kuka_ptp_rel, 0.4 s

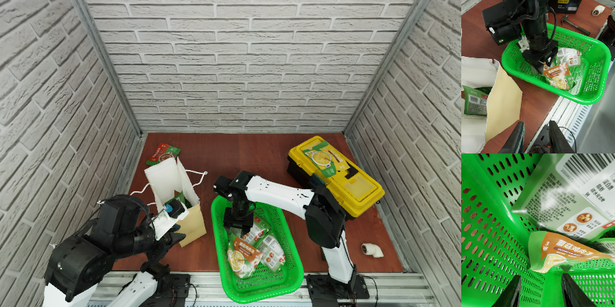R joints 57 120 98 -75 -21 63, 155 45 84, -36 13 -92, -15 -99 -8, 40. L joints -25 37 76 -88 21 22, 80 200 301, 40 -58 -71, -82 -58 1, 24. Camera -121 59 883, 63 1 -78, 1 -100 0

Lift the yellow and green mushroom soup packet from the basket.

R: PTP_REL {A1 1.85, A2 1.10, A3 -3.07, A4 4.78, A5 -0.17, A6 1.92}
R: GRIP(39.6)
L: GRIP(24.2)
